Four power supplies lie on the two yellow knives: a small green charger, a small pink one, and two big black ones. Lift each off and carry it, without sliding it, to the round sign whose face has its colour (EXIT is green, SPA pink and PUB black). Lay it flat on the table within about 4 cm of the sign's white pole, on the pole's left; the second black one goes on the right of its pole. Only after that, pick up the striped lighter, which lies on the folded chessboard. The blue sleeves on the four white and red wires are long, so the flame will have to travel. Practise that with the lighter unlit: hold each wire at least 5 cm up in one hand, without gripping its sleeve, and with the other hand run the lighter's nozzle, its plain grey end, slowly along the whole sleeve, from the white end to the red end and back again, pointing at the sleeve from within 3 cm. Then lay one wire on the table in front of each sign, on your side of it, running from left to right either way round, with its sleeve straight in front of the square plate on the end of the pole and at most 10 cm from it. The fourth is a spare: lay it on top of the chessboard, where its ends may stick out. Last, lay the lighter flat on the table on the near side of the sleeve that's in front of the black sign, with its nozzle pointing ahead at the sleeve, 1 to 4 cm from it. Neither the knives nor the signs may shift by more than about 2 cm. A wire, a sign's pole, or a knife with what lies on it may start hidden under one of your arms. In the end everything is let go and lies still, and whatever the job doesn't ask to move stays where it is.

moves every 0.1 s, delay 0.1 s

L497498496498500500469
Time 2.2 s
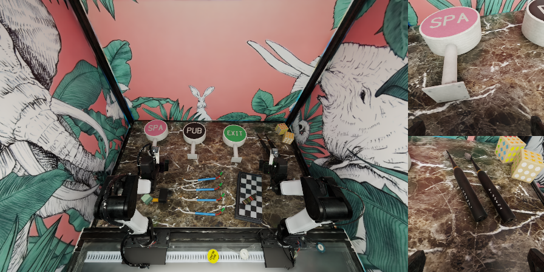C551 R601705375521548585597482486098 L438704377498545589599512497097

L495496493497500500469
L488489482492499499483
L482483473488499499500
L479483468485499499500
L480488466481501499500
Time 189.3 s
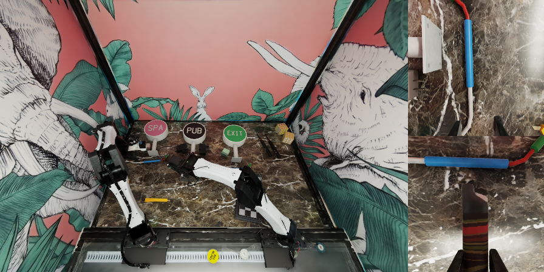C551 R488708350502595532600498500023 L408700376535594503511499401029

L500486505504500501500
L501495501
L501502499
L501504499
L501504499
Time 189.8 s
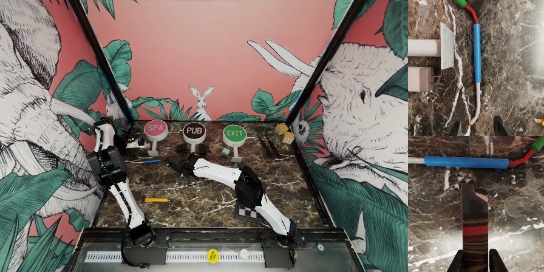C551 R488708350502595532600498500023 L408696377533594508511504401029

L501504499
L500504499
L500504499
L500504500
L500503500
L500503499
L500503500
L500503500
L500503500
L500503500
L500503499
L500503499
L501503500
R499503500 L500503500
R498507500 L500503499
R497517499 L500502499
R497526498
R497531498
R496529500
R494520502
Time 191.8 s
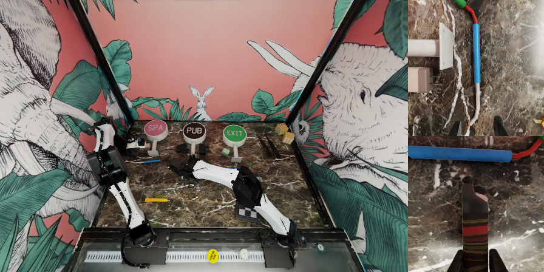C551 R490716349505595531600495500023 L408696377534594507511503401029

R493512503502500503500
R493506502502500503500
R495504501
R496502501
R496502501
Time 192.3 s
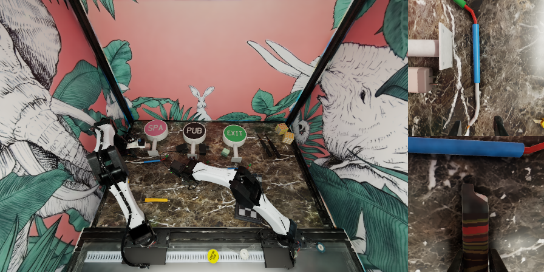C551 R489719350503595532600497500023 L408696377534594507511503401029

R497502500
R497501500
R498501499500500500520
R499501499500500500520
R499501499499500500513
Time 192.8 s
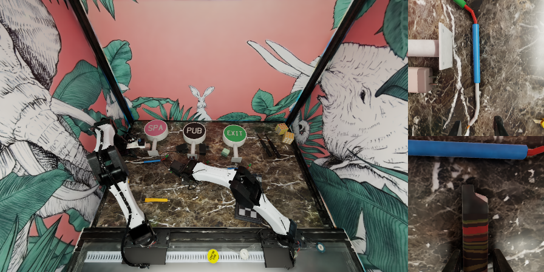C551 R488719350502594533600497500042 L408696377534594507511503401029

hold
hold
hold
R499496499
R499492499
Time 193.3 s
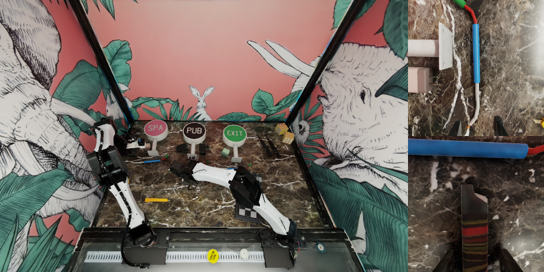C551 R488720350503595533600497500042 L408696377534594507511503401029

R498470499500500501500
R498449499501500501500
R502434497505500500500
R508427493509499500500
R517427488513499498500
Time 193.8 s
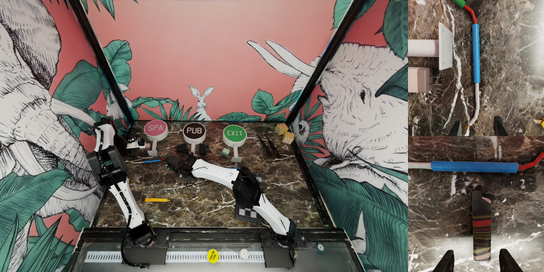C551 R486709351501594535600499500042 L408696377534594507511503401029

R519420488516500499500
R518430492516500500500
R517446496513501500500
R516469499508501499500
R513482501505502498500
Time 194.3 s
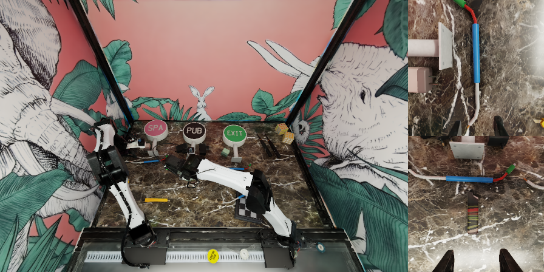C551 R490688347501587549600498501042 L408696377534594507511503401029

R510487500503501499500
R507485500
R506485500
R506486500
R505486499
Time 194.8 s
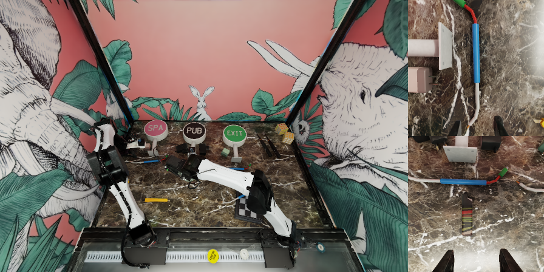C551 R491688347504586550600496501042 L408696377534594507511503401029

R503487499
R501491500
R500498500
hold
R499502500
